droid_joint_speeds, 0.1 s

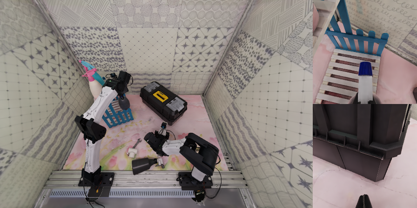R joints 56 100 39 9 68 50, 308 -128 81, 89 -33 -31, -35 -94 -1, 0. L joints -21 128 141 -69 -40 -42, 528 221 267, 62 44 -65, 56 -83 -2, 8. Camera -47 -60 802, 64 -1 -77, 0 -100 0

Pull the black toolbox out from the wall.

[0.01, 0.01, 0.05, -0.11, 0.01, 0.07, 1.00, -0.01, 0.03, 0.06, -0.03, 0.00, -0.01, 1.00]
